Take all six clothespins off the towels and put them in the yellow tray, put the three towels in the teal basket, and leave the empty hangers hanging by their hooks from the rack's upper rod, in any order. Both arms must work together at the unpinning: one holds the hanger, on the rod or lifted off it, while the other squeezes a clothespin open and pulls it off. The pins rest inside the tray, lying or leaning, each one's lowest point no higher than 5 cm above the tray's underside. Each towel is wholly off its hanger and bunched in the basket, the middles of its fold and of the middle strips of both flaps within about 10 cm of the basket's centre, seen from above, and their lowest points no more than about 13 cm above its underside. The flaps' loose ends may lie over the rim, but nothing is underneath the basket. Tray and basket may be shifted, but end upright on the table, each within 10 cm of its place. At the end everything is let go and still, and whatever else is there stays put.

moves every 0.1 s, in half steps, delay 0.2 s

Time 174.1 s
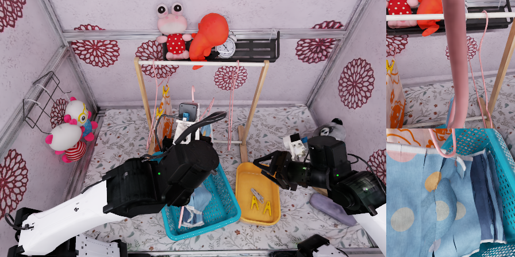C550 R544645334431554547556582487048 L501604340519521596598499481005

R413404443497458545500
R424412449499460539505
R436422458500466532505
R455440472502474524500
R460446474502478520500
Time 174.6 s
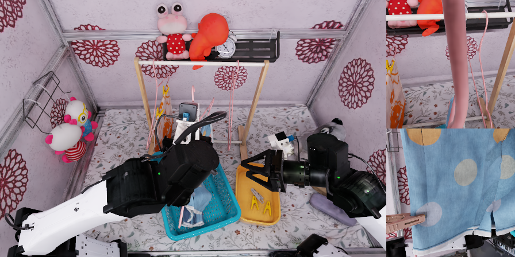C550 R530633325412537529537593494051 L501604340519521596598499481005

R466448475503480519500
R467448473503480519500
R470450475503482519500
R475454480504484516500
R477454479504484516500
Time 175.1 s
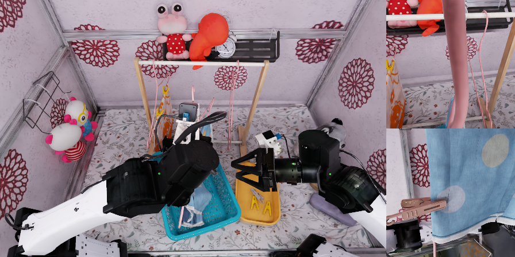C550 R523630322407532519531595494053 L501604340519521596598499481005

R479454479506484515500
R479456479506484515500
R482458480505484513500
R486460483505488513500
R490464485504490511500
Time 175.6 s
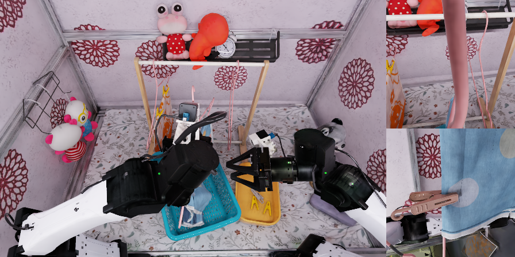C550 R520628321405529514528596495053 L501604340519521596598499481005

R492466486506490511500
R495468487505492509500
R495470487505492509500
R495470487505492509500
R496474489504492507500
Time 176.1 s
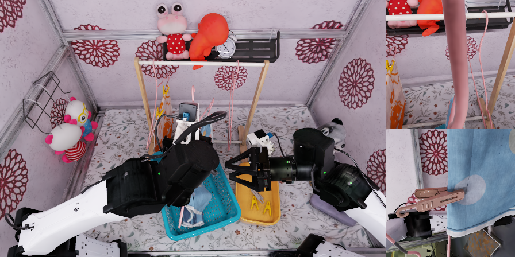C550 R519626320405527512527596495053 L501604340519521596598499481005

R496482493503494505500
R498492496
hold
hold
hold
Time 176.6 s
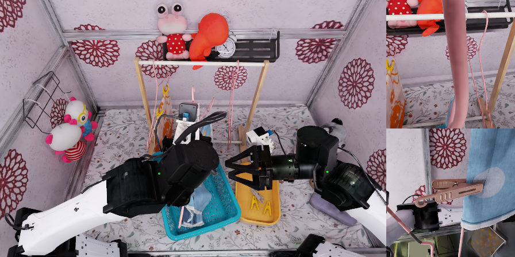C550 R518622318403523509523597498053 L501604340519521596598499481005

hold
R501504502
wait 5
R478498510
R455494518
R436486524502504499500
R430476530504506503500
R433484532505508504500
R439488529506508506500
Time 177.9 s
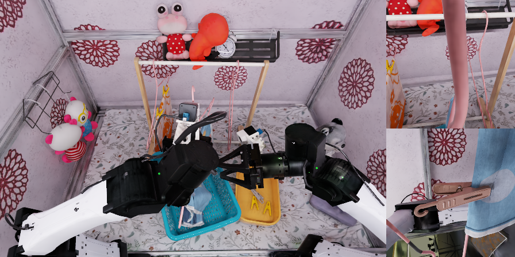C550 R511623319403525506525597497053 L501604340519521596598499481005

R457488521508508507500
R470488516507508505500
R494494510506506506500
R510504506505504504500
R520528503505504504500
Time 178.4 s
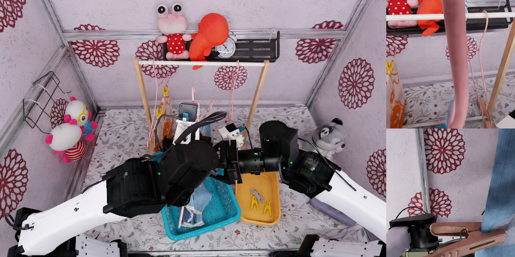C550 R501625323404526508525597497053 L501604340519521596598499481005

R529548498
R525546500
R517534502505502504500
R506524503506500506500
R504526503506500506500
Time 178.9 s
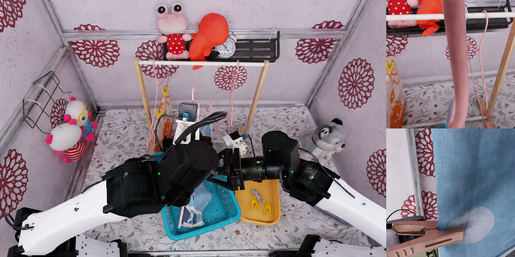C550 R504633323404526509526596496053 L501604340519521596598499481005

R504526503506500506500
R505524502506500506500
R505516502507500505500
R504512503507500505500
R505502502507500505500
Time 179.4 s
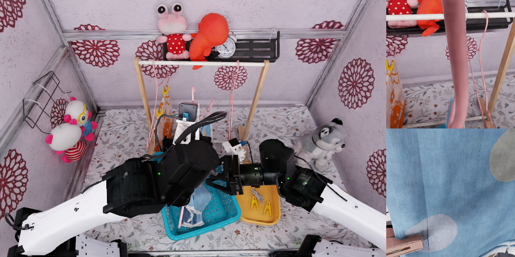C550 R505641323404526510526597495053 L501604340519521596598499481005

R507498501505500504500
R519490497505500504500
R530486492505498504500
R543486490504498503505
R547490486502498499505
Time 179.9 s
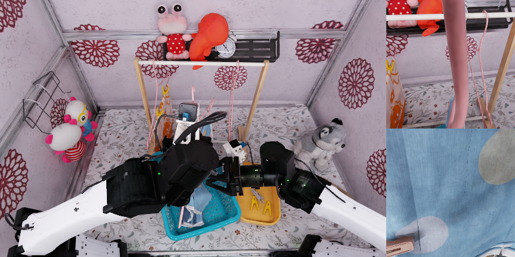C550 R506642324404524510524597496053 L501604340519521596598499481005

R543500483
R538506481500496496500
R530508484500496496500
R526510485500496496500
R521502488499498494529
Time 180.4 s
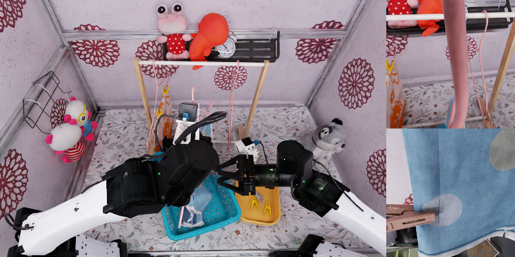C550 R513637322403521511521598498057 L501604340519521596598499481005

R516492491499498494529
R511492491500498496515
R508488493
R506496494
R505496497
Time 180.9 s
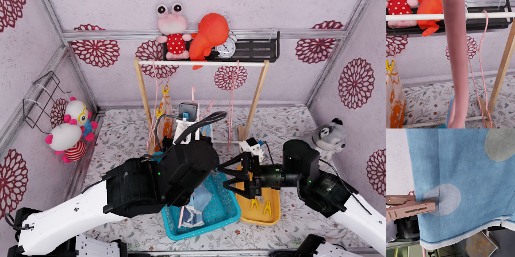C550 R516637321403523510523597497086 L501604340519521596598499481005

R505496497
R505494497
R503494496
R501494497
R500496500
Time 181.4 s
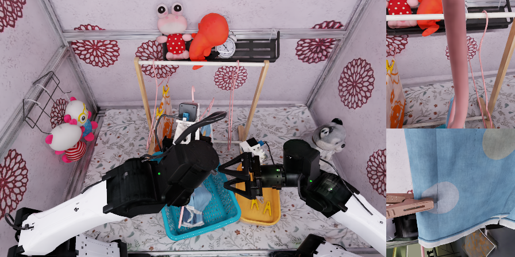C550 R516637321403524510524597497086 L501604340519521596598499481005

hold
hold
hold
R478476505501500506500
R457452510502500512500
R441430517502500517492
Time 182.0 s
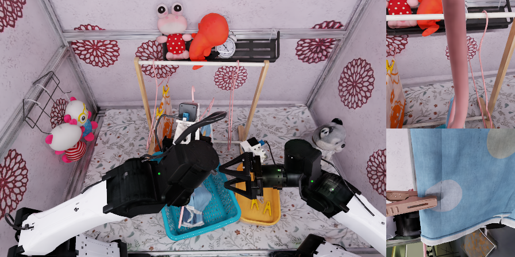C550 R517636320403523510523597498086 L501604340519521596598499481005

R433420519504502520492
R431446524502504517495
R429474525502506512500
R442496523499506507500
R454502521498508505500
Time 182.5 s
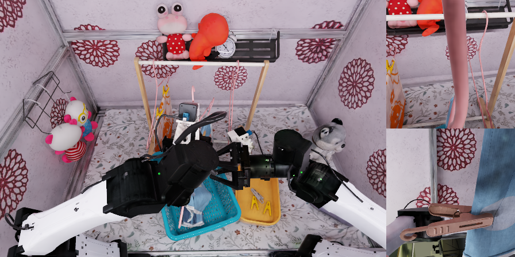C550 R506626322402516507516599501078 L501604340519521596598499481005

R475496516499508507500
R483490511502506508500
R495500507500504504500
R503514505497504499500
R514526501495504496500
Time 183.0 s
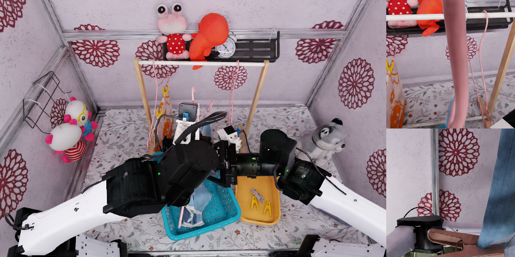C550 R500627324401515508515599501078 L501604340519521596598499481005

R524536498495504491500
R529546495495504487500
R529552498494504485500
R522560499494502485500
R518568499492500486500
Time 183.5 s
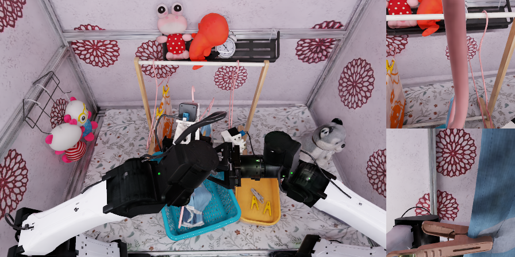C550 R503628324402516510517599501078 L501604340519521596598499481005

R512570500493500488500
R506566499495500491500
R503558501
R501550502
R501536502
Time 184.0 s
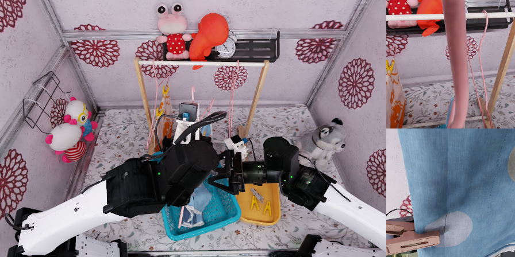C550 R506639324403524510524597497078 L501604340519521596598499481005

R499528503
R501516502505500504500
R501508502505500504500
R515502498
R528496493
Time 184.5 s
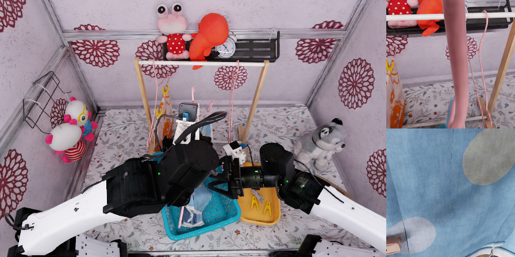C550 R506645324404525509525597496078 L501604340519521596598499481005

R544492489
R548494483
R545502482
R536510482494498494500
R525516486493498495500
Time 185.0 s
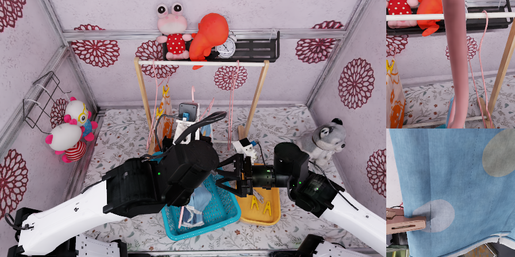C550 R513640323403521512521598500078 L501604340519521596598499481005

R513496491493498495508
R505474493495498496508
R502474495496498497505
R499486498
R500512500495500496500
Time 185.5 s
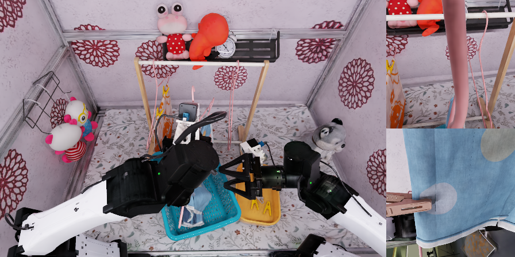C550 R517636321403522511522598499085 L501604340519521596598499481005

R499518503494500494500
R499516503495500496500
R497512504
R497510504
R499508503
